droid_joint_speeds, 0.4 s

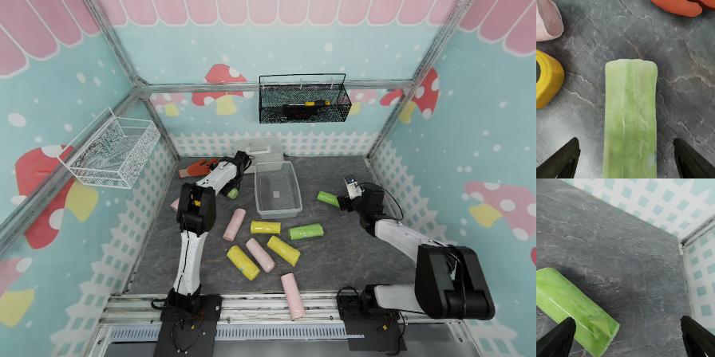R joints -1 83 37 14 2 -24, 407 -324 117, 85 -7 -52, 16 -91 38, 94. L joints -17 135 113 -60 -29 -70, 492 247 47, 25 43 -87, 84 -54 -3, 83. Camera -53 41 797, 62 0 -78, 0 -100 0

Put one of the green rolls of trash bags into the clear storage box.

[-0.20, 0.69, 1.28, -1.63, -0.58, -1.02, 0.09, 0.03, 0.04, -0.10, 0.16, 0.01, 0.03, 0.12]
